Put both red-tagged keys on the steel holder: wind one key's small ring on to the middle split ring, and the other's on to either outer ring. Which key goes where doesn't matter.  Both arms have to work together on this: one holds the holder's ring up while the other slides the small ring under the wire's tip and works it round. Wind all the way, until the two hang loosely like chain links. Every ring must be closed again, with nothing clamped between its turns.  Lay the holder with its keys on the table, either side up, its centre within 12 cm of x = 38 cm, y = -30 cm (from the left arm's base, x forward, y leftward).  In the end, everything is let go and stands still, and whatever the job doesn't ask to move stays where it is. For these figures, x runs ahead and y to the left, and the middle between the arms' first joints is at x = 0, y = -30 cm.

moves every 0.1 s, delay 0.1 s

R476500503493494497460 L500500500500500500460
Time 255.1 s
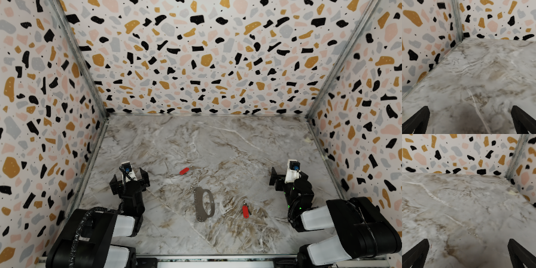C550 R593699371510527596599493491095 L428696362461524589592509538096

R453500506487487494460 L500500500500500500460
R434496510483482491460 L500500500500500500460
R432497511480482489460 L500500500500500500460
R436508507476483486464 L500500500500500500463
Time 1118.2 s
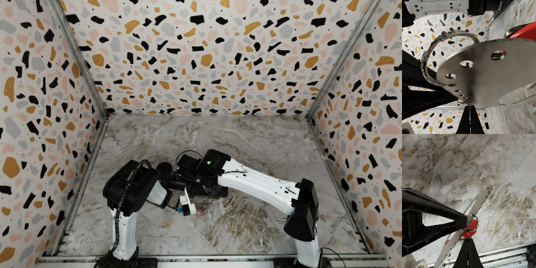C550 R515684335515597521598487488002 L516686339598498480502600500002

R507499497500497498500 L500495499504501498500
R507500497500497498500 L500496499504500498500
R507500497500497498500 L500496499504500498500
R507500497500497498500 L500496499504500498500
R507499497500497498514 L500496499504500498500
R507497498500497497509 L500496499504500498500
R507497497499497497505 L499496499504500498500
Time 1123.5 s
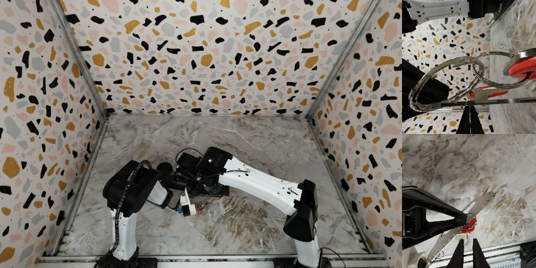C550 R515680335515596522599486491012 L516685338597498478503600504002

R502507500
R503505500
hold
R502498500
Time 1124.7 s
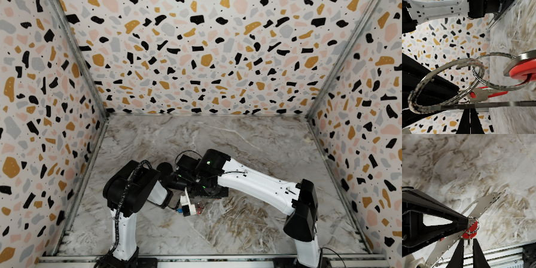C550 R516682335516596522599486490012 L516685338597498478503600504002

R501498500
hold
hold
hold
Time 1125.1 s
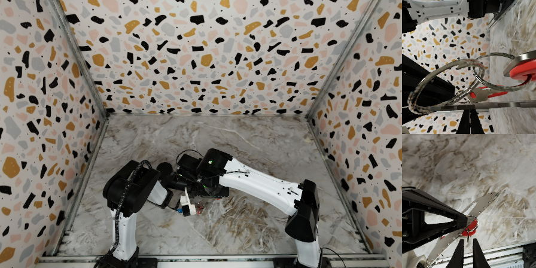C550 R516682334515596522599487490012 L516685338597498478503600504002

R500502500
R499504500
R499504500
R499504500
R499503500500500500495
R499502500500500500495
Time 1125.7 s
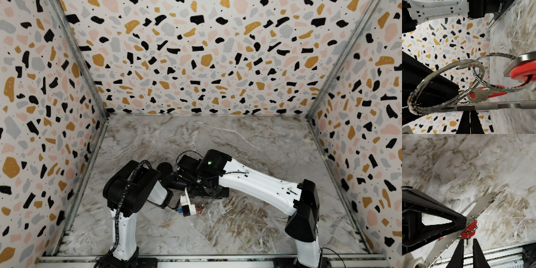C550 R516683334516596522598486490008 L516685338597498478503600504002

R499500500500500501495
hold
hold
hold
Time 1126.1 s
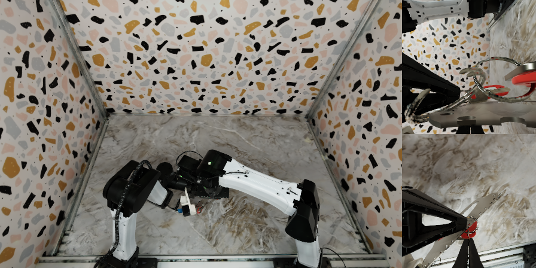C550 R516683334516596522599486490003 L516685338597498478503600504002

hold
R500500500500500500505
R498500501500502502500
R496500501501505504500
R494501501502509508500
R493501502503513511500
R493500502503517514500
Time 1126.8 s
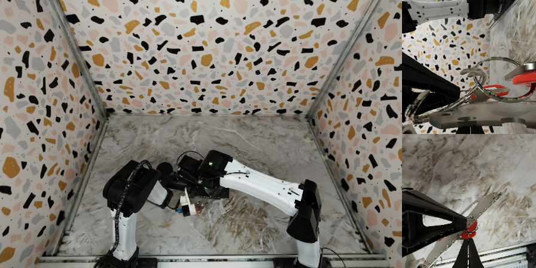C550 R516683334513597522598491484003 L516685338597498477503600504002

R491500503504520516500
R492500504505521517500
R492500504506521516500
R493500503506519514500
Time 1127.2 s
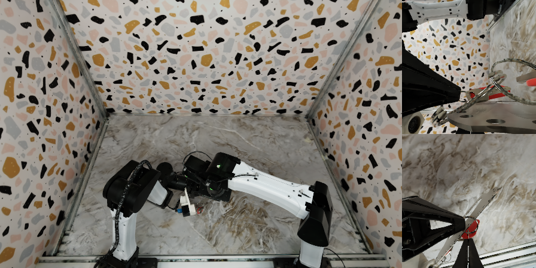C550 R516683334504597525594505466003 L516685338597498477503600504002

R494500503505517512500
R496501503504512509500
R498501502503508505500
R498500502503504503500
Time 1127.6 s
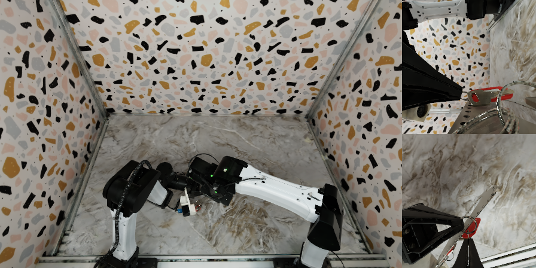C550 R516684334499596527588514454003 L516685338597498477503600504002

R497499503502502502500
R496499503502501502500
R496499503
R496499503
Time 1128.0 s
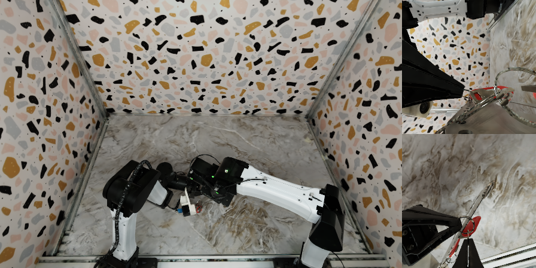C550 R516684334499596527587514453003 L516685338597498478503600504002

R496499503
R497499503
R498499502
R499499502
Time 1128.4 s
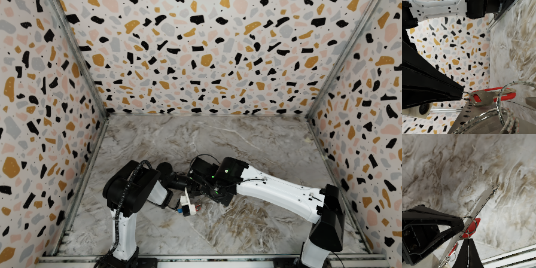C550 R515684334498596528587516453003 L516685338597497478503600504002

R499499502
hold
hold
hold
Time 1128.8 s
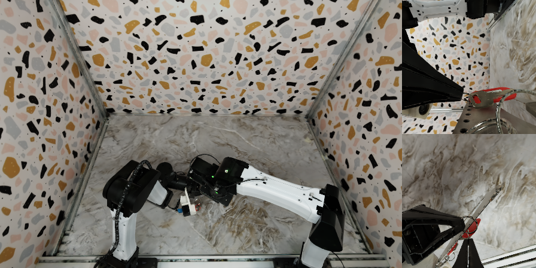C550 R515684334498596528587516453003 L516685338597497478503600504002

hold
hold
hold
hold
hold
